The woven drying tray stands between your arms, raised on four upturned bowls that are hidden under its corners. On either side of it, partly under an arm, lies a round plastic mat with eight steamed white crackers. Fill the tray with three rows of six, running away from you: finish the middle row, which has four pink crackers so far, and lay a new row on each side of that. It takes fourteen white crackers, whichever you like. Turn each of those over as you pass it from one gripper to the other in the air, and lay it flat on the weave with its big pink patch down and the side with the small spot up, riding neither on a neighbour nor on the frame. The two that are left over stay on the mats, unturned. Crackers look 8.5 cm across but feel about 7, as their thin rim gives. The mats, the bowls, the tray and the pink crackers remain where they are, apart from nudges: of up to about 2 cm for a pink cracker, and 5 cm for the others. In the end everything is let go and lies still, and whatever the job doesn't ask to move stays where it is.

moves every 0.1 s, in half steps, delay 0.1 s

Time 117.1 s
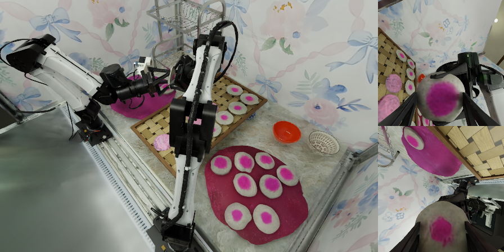C552 R483604390426557537480533408066 L483602389595483526495409459091

R530484430500518448490 L469484510500498490500
R515492400498516427490 L456490517500496490500
R497492387499512416490 L450498526500492493500
R490508394501506412490 L451514534500490497500
R497530402500504411490 L456522537500488500500
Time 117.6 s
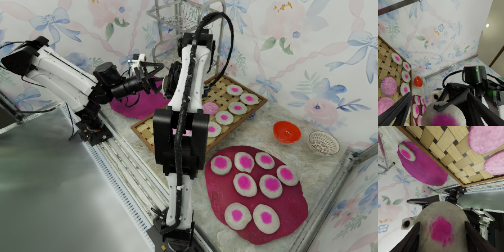C552 R477605371448579533491534406066 L476597392593476528488409460092

R514542414504504409490 L463530542499486504500
R526540423506502409490 L465530542499486504500
R533530430514500409490 L469528544499484504500
R539522435520498411490 L470532545500484507500
R549522439524496411490 L475534546499482509500
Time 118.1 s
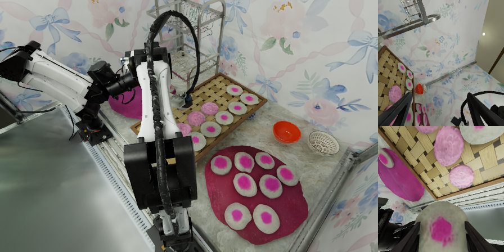C552 R469616351486596526519528406066 L470598400589473538490410458092

R554518445526494413490 L475534549499482509500
R561516453529492415490 L478536548497480510500
R566514459532492414490 L478540551497480510500
R571518462529490418490 L478538551497480510500
R573520466527488418490 L478538555496478512500
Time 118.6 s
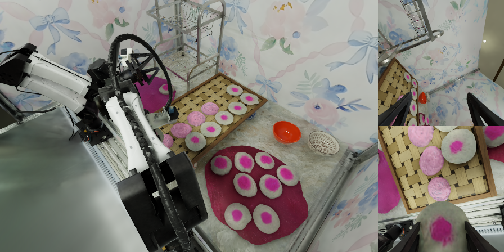C552 R470627335524592532547518414066 L466598409584473548495410457092

R573526474518490430490 L481534548497480510500
R571532477509494440490 L484532540497484510500
R567518492508502454490 L488530531496486509500
R561508504508508464490 L490528525496490509500
R550494513511508474490 L493528517496492509500
